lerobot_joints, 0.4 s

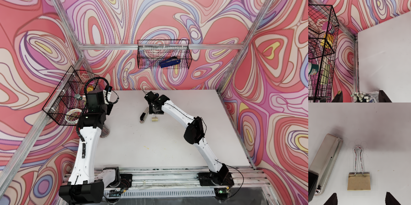R joints 43 144 144 -70 14 41, 437 49 104, 41 4 -91, -1 -100 -5, 62. L joints 2 67 78 -45 -14 28, 343 355 331, 80 26 -54, -4 -87 -49, 42. Camera -124 67 892, 64 -1 -77, -1 -100 0
{"right_j1.pos": 43.1, "right_j2.pos": 144.5, "right_j3.pos": 144.2, "right_j4.pos": -69.7, "right_j5.pos": 14.5, "right_j6.pos": 41.3, "right_grip.pos": 67, "left_j1.pos": 2.0, "left_j2.pos": 67.1, "left_j3.pos": 78.4, "left_j4.pos": -44.6, "left_j5.pos": -14.1, "left_j6.pos": 27.6, "left_grip.pos": 45}

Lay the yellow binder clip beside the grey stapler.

{"right_j1.pos": 43.1, "right_j2.pos": 145.3, "right_j3.pos": 145.0, "right_j4.pos": -70.1, "right_j5.pos": 14.3, "right_j6.pos": 40.9, "right_grip.pos": 67, "left_j1.pos": 2.1, "left_j2.pos": 67.2, "left_j3.pos": 78.5, "left_j4.pos": -45.0, "left_j5.pos": -14.3, "left_j6.pos": 27.6, "left_grip.pos": 44}
